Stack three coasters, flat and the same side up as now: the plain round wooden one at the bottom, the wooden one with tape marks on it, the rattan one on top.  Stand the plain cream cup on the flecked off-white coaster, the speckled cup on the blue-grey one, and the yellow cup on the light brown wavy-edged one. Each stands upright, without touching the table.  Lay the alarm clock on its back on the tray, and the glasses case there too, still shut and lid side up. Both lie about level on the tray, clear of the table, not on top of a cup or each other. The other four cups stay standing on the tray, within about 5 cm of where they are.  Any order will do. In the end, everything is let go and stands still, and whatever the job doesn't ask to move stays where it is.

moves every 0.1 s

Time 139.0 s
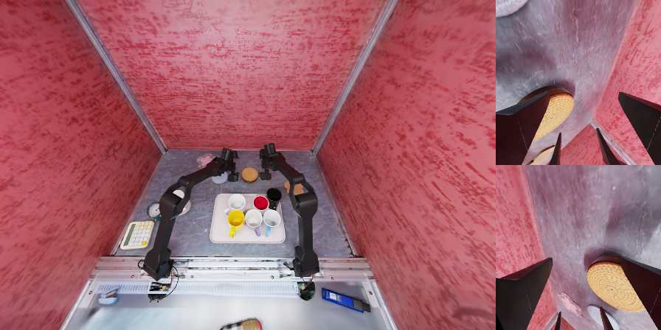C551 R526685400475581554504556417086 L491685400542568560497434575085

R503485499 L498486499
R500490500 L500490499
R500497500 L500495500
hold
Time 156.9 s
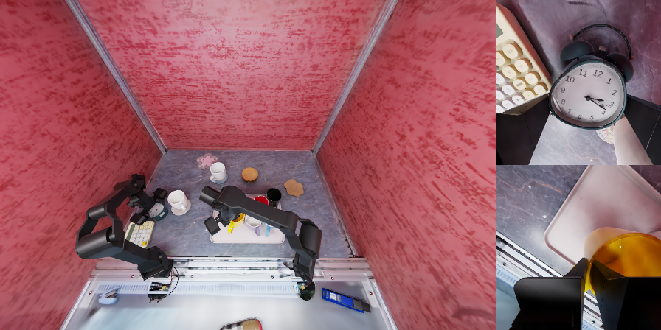C551 R483664306487599510580505560003 L384693325501600498535501594075

R514456529507507512497 L500500500500500500460
R520463542505514507497
R526480552502518503497
R529490554501519501497
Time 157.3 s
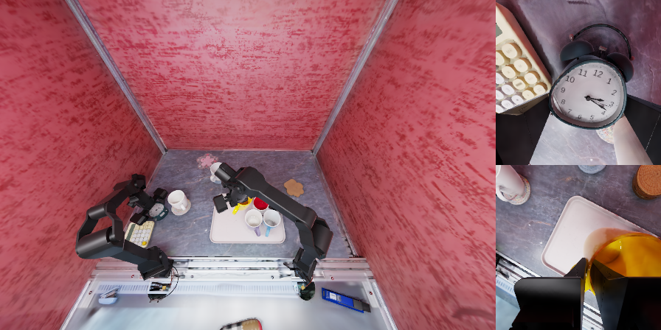C551 R491651324480596519589509544003 L384693326501600499536501593075

R535498554501518500497
R539498552501518500497
R543500548501517500497
R546500545501517500497
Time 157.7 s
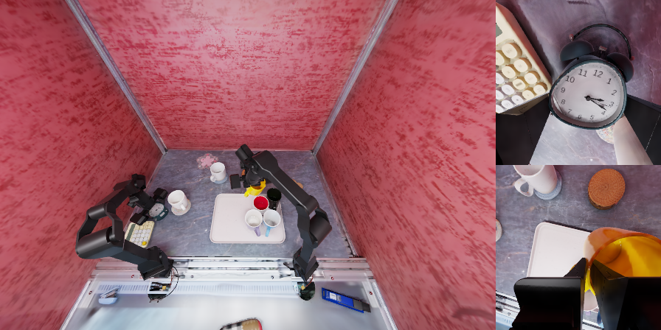C551 R507651344486596525597509520003 L384693326501600499536501593075

R549499541501517500497
R551499539501517500497
R554500536501516500497
R556500532501516500497
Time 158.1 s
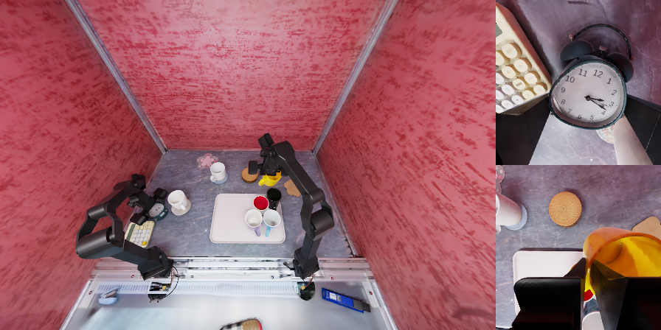C551 R529651359492596528600509497003 L384693326501600499536501593075

R558500528501516500497
R559499525501516500497
R562503519501517499497
R563506515501518500497
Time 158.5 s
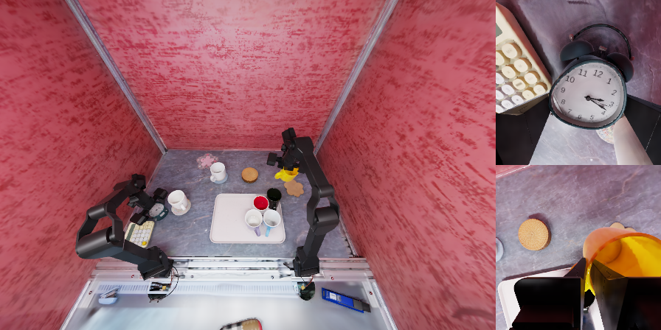C551 R553652367499595530596509474003 L384693325501600499536501593075

R554519511497514500497
R546528509493510500497
R526543505488505500497
R511550503486502500497
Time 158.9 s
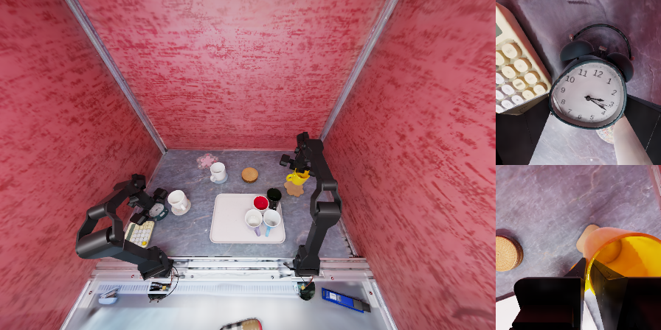C551 R569665370503598519592505461003 L384693325501600499536501593075

R501546501488499500497 L500494500
R500540500490499500497 L500488500
R500527501494500500497 L499479501
R500518500 L500476501
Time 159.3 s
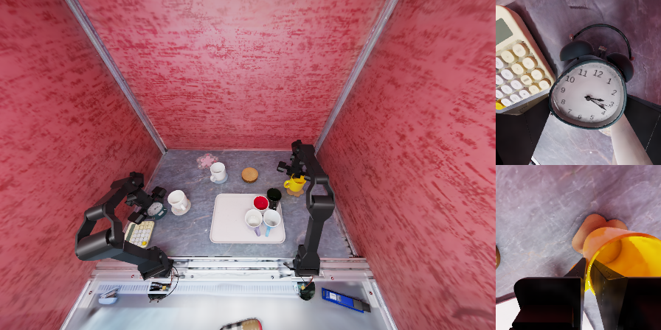C551 R569679370502600507592501461003 L384687325501600498535501593075

R500511501 L499480501
R501510501 L500486501
R501506500 L500493501
R500502500 L499497501
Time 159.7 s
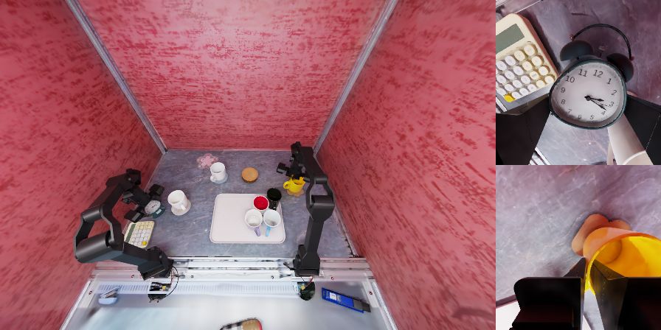C551 R569682370502600508592501461003 L384683325501600498535501594075

hold
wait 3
R500501500500500500540 L500490501502500501490
R500501500500500500540 L500480501503500501490
R500501500500500500540 L503465500507500503490
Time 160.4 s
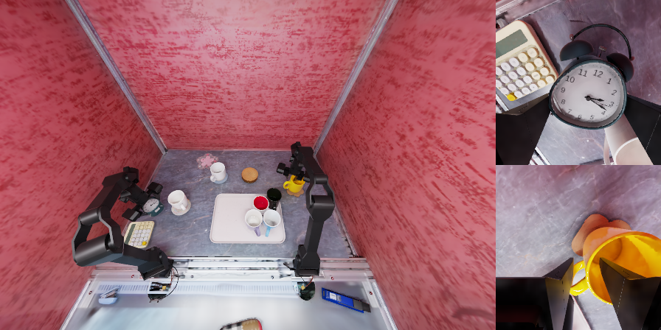C551 R569682370502600508592501461042 L384677326500600502535498594075

R500500500500500500540 L508455498509500504490
R500490499500500500534 L519455497510509505490
R500480498500500500523 L528461495508516504490
R499466495503500500500 L539475492503532504490
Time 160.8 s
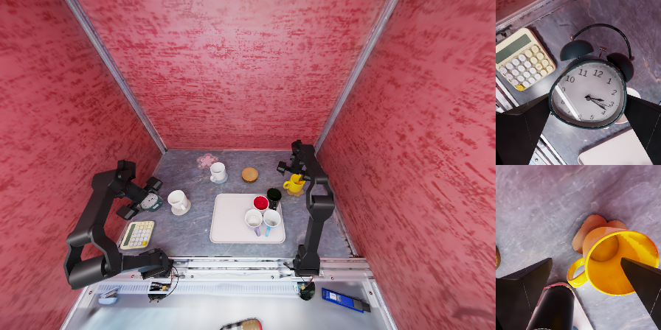C551 R569677370502600508592501461086 L393661324496599513550490586075

R497457493506500500500 L545485491500543504490
R488470473505491500500 L554498489498549504490
R478487452503482499500 L559504487498548504490
R472499439501476499500 L562507487498549504490
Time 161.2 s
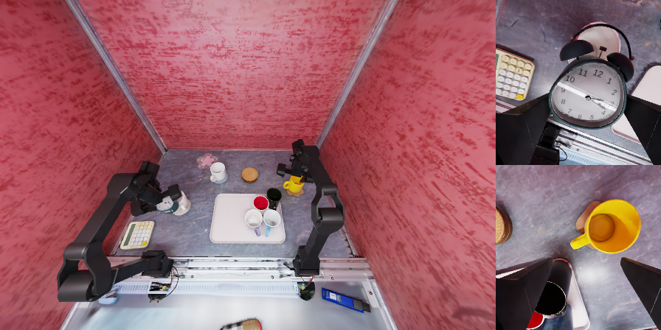C551 R563667357501599514597502476086 L414660320501599513593495536075

R471501438501474500500 L563507487497548504490
R472501437500475500500 L562507487497548504490
R471501437500475499500 L562506487498548503490
R471501437500476499500 L562506487499548503490
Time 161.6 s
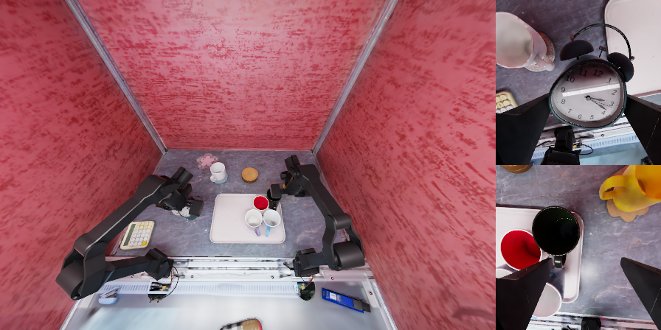C551 R551666331497599514599502511086 L439663314503600508595499469075

R471502436500475500500 L562507486499549504490
R472502436500476500500 L559507487499548504490
R472501436500476500500 L556508488498548504490
R471501436500476500500 L547512491498544503490
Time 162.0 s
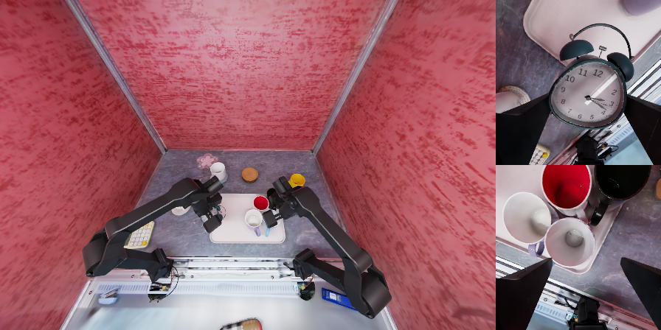C551 R539666306492599512590502544086 L462666309503600503555501417075

R471500436500476500500 L541516492499541503490
R472500436500476499500 L531529495499523502490
R473501436500476499500 L525540496499507502490
R473501436500476500500 L512544499
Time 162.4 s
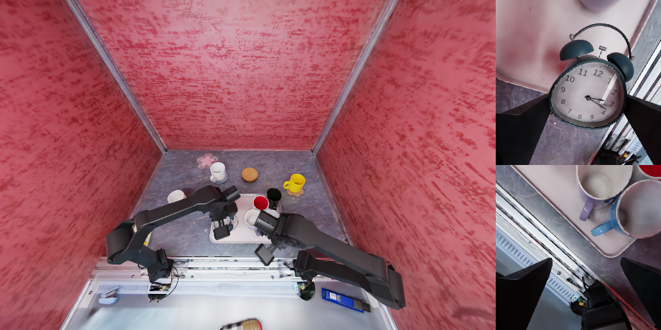C551 R527666280489599509570501572086 L473679307500600500530500405075

R473500436500476500500 L504541500499500502490
R472499436500476500500 L500530501
R472499437500477500500 L500520500
R472499436500476500500 L500513500
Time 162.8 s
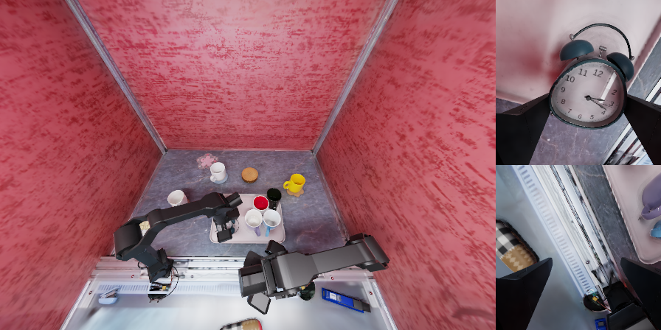C551 R516666255487599505542501591086 L473690307499600499530499405075

R472500436500476500500 L500511500
R472499437500476500500 L500506501
R472499437500476500500 L500502501
R475499444500478500500
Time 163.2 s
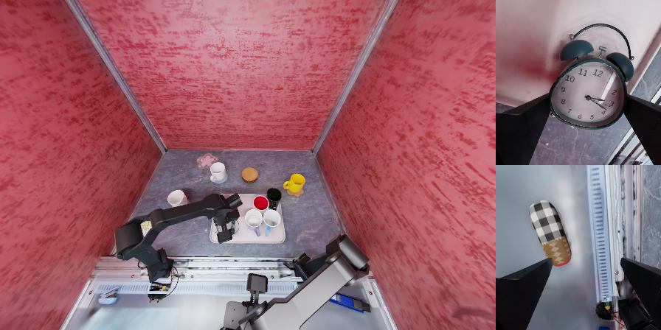C551 R504666230486599501510500599086 L474692307499600499530499405075

R479500451500481500500
R485499465500487500500
R490499476500491500500
R495500489500496500500
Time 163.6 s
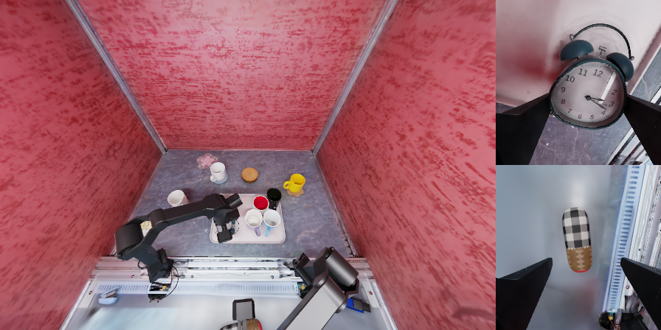C551 R498666218486599499493500600086 L473692307499600499530499405075

R499501497
hold
hold
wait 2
R500510498500499500500 L500500499500500500514
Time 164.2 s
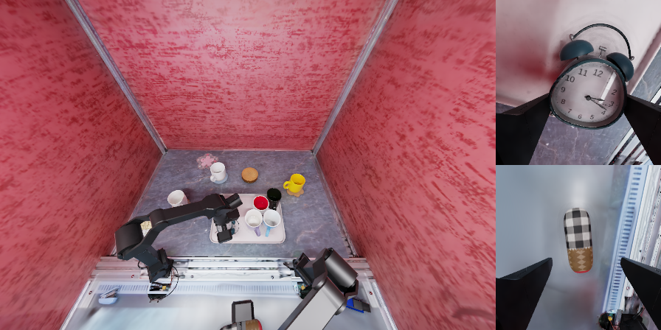C551 R498667217486599499492500600086 L473692307499600499530499405075

R500520497500497500500 L500500499500500500511
R500531496500495500500 L500500500500500500511
R500537496500494500500
R500537496500494500500 L501489500
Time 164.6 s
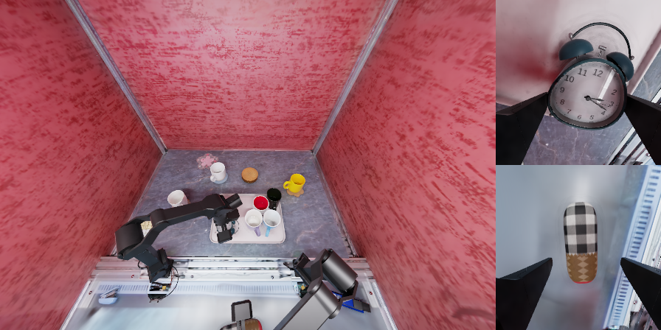C551 R498679216486599498486500599086 L474692307499600499530499405086

R500535495500494500500 L500480500
R498529497500497500500 L498465502
R497525498 L493456502
R497522500 L471463511501488500500
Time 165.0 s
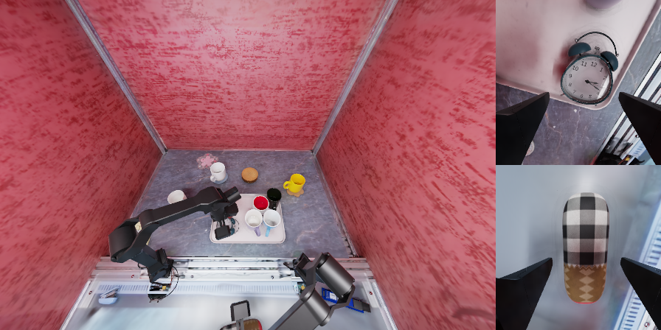C551 R498690215486599497482500598086 L471678308499600499532499405086

R497523500 L451476521501477499500
R497521499 L440485526501472499500
R497518499 L439486526502472499500
R499510500 L438486526502473499500
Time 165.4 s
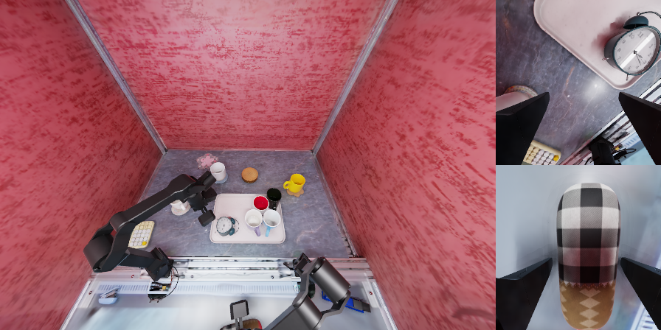C551 R497698215486599497482500598086 L448671318500600501565501424086

R500504500 L438486526502473499500
L438486526502473499500
L440486526502474499500
L447487523502477499500
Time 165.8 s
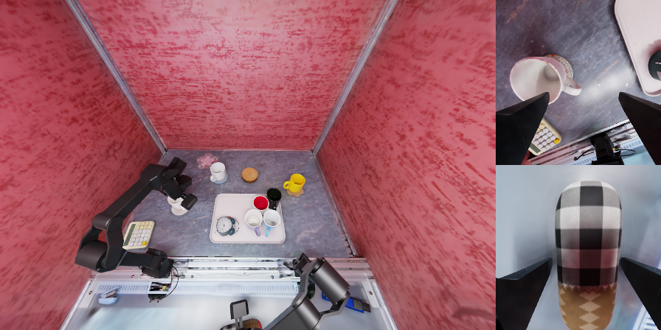C551 R497698215486599497482500598086 L424666329500600504588502453086

L453488519502480500500
L468491514501486500500
L478494509501491500500
L491497504501496500500
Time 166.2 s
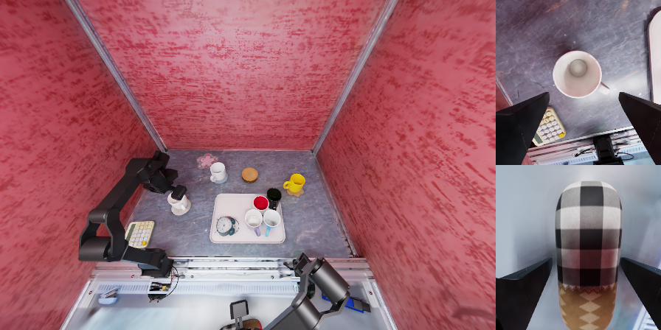C551 R497698215486599497482500598086 L412663334499600505595502470086

L497499501
hold
hold
hold
hold
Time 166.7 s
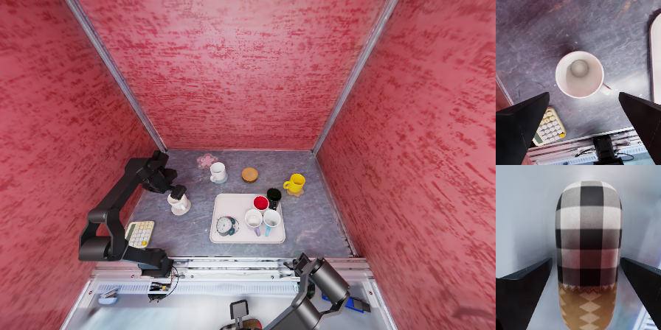C551 R497698215486599497482500598086 L411663334499600506595502470086

R500500500500500500469
R500500501500500500469
R501500501500500499484
R500500500500500500494
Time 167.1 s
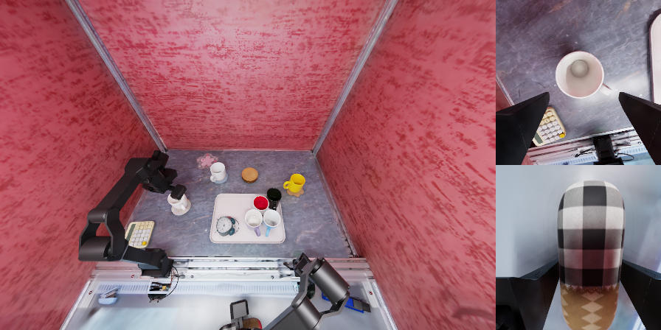C551 R497698215486599497482500598062 L411663334499600506595502470086

R500500500500500500494
R500500500500500500494
R500500500500500500504
hold
R500494501
R500488500
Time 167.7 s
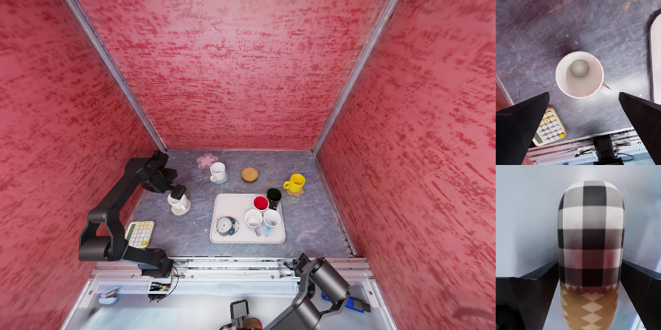C551 R497697215486599497482500598062 L411663334499600506595502470086

R500480500
R499476500
R499481500
R500486499
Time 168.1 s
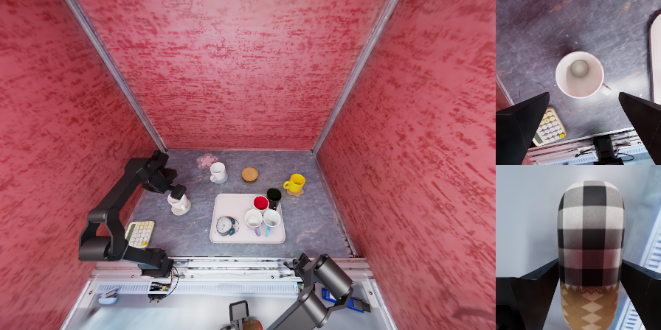C551 R497689215486599497482500598062 L411663334499600506595502470086

R500493499
R500497500
hold
hold
R493499506
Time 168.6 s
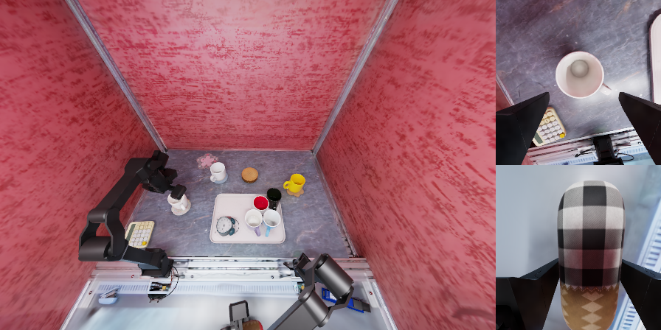C551 R496688215486599497482500598062 L411663334499600506595502470086

R486497512
R475495525501502500500
R469493532
R464491544500503501500
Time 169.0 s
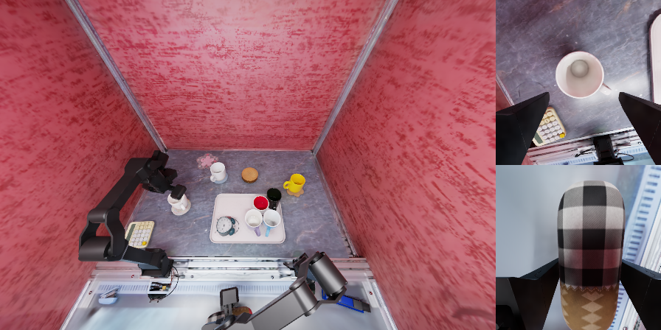C551 R486686226486599498485500599062 L411663334499600506595502470086

R463491551500503501500
R466490557
R470490559501502500500
R475491561501503500500
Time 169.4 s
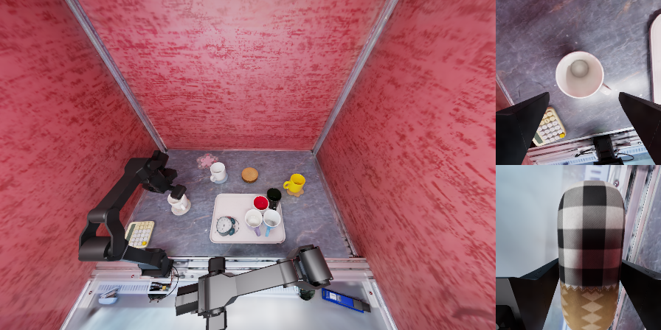C551 R474682249486599499489500599062 L411663334499600506595502470086

R479491562500503500500
R484491563500502500500
R488490565501502500500
R494491566501503500500
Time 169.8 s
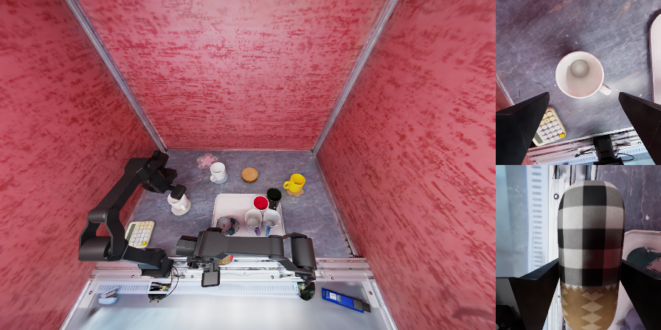C551 R468679275486599500493499600062 L411663334499600506595502470086

R497491566
R503492566500502500500
R506491566501502500500
R511492565501503500500
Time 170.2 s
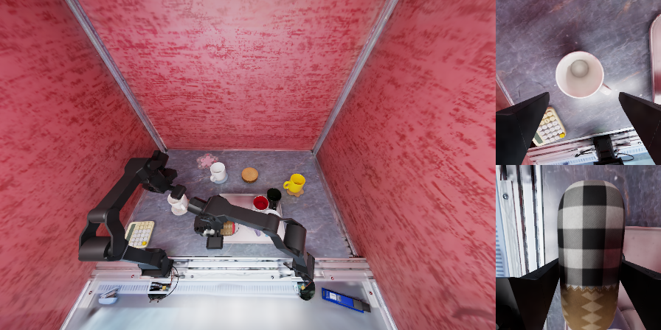C551 R470676301486599500497499600062 L411663334499600506595502470086

R515492564
R522492562500502500500
R525493560501503500500
R526502556
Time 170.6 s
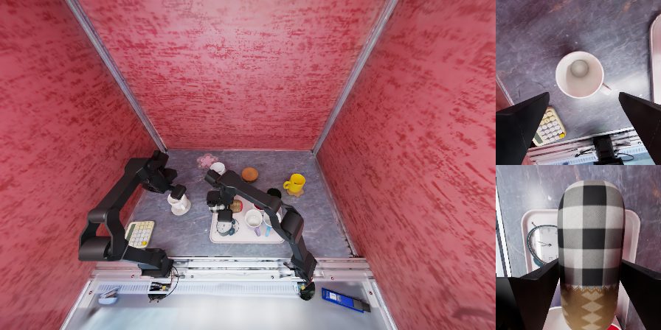C551 R479673326486599501501499600062 L411663334499600506595502470086

R526510552500502500500
R518527536
R509540522
R502544508
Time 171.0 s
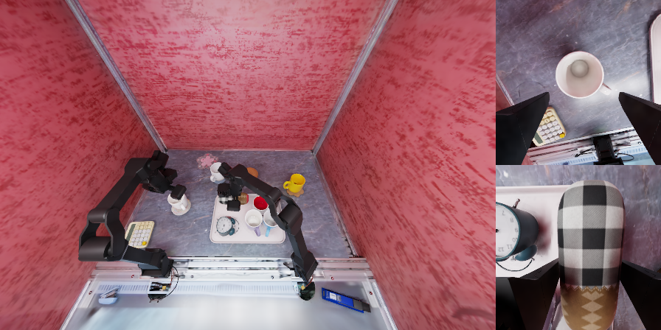C551 R485685339486599501502500600062 L411663334499600506595502470086

R501540503
R500529500
R500520500
R499512501
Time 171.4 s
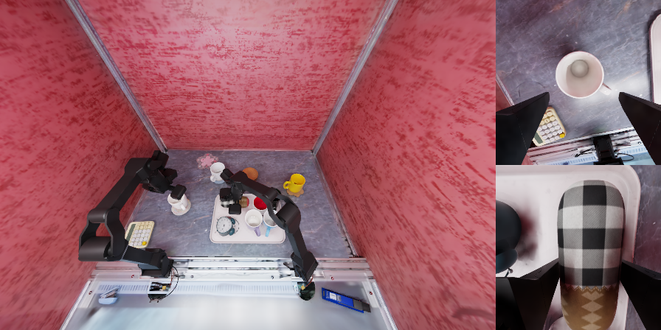C551 R486696339486599501502500600062 L411663334499600506595502470086

R499510501
R499506500
hold
hold
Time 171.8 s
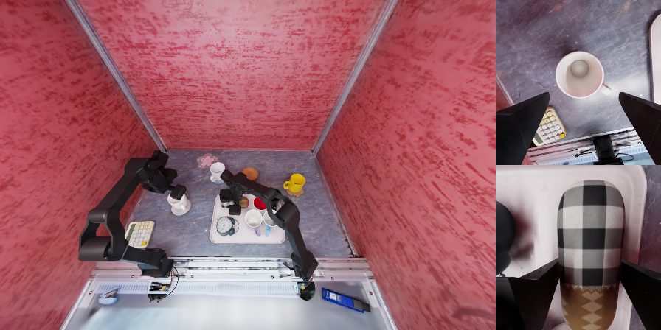C551 R486698339486599501502500600062 L411663334499600506595502470086

hold
R499500499500500500524
R500500500500500500524
R500500501501500500515
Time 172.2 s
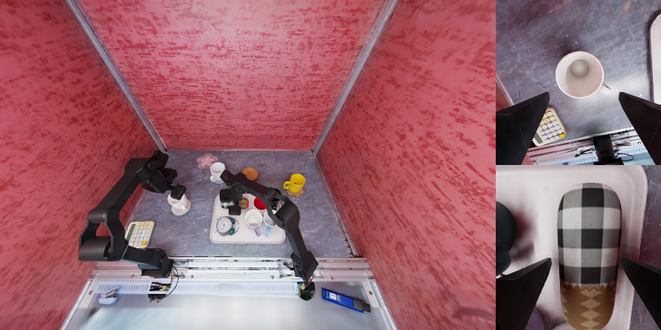C551 R485698339486599501502500600087 L411663334499600506595502470086

R500500500
hold
hold
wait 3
R501492500
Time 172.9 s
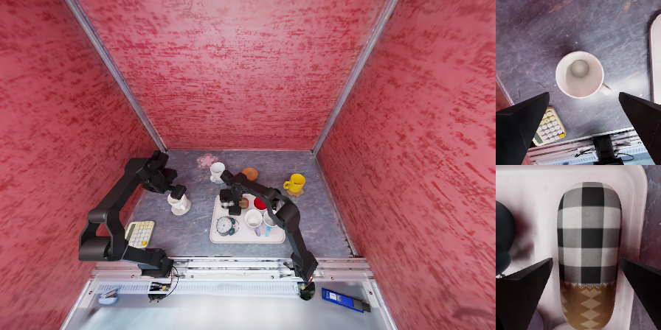C551 R486698339486599501502499600085 L411663334499600506595502470086

R502485499
R506472500500501500500
R509466501
R517459502500504500500
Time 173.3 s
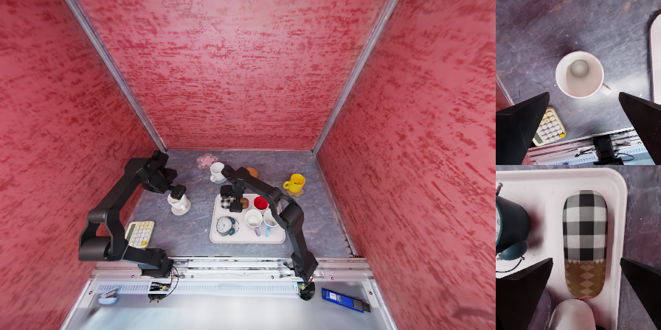C551 R489686339486599501503499600085 L411663334499600506595502470086

R525457502500506500500
R524460504500506500500
R521467503500505500500
R514477502500503500500
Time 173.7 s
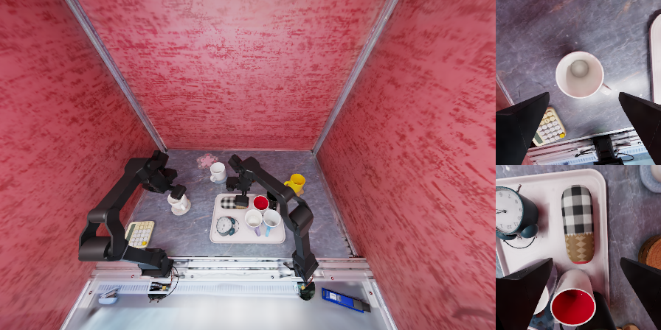C551 R497672341486599502511499599085 L411663334499600506595502470086

R510484501500502500500
R504492501
R501497500
hold
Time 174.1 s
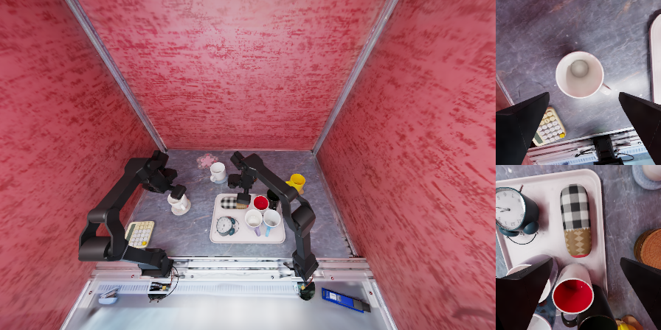C551 R499668341486599502512499599085 L411663334499600506595502470086

hold
hold
hold
hold
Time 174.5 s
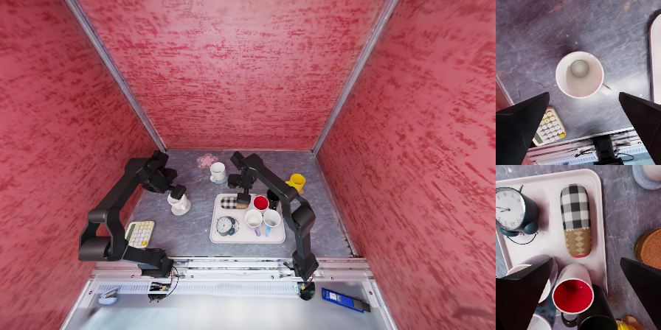C551 R499668341486599502512499599085 L411663334499600506595502470086

hold
hold
hold
hold
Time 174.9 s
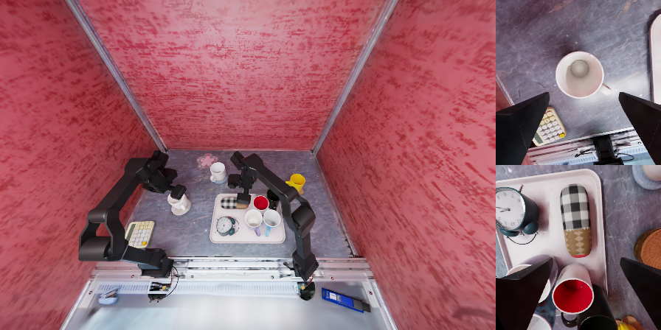C551 R499668341486599503512499599085 L411663334499600506595502470086

hold
hold
hold
hold
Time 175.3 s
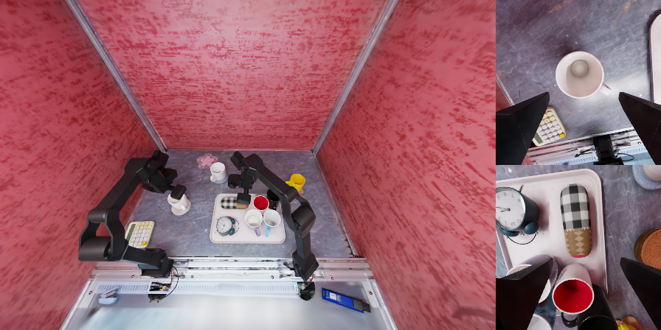C551 R499669341486599502512499599085 L411663334499600506595502470086

done
